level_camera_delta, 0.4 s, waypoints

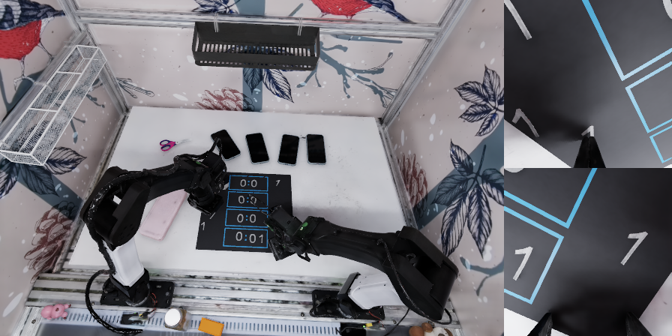R 120 855 270, -11 97 22, 90 0 43, 63. L -121 849 380, 12 99 -7, 84 -14 -52, 0. Camera 872, 2 83 55, 100 -2 0

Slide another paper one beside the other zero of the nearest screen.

R503509495497501498501 L499504497499499501500
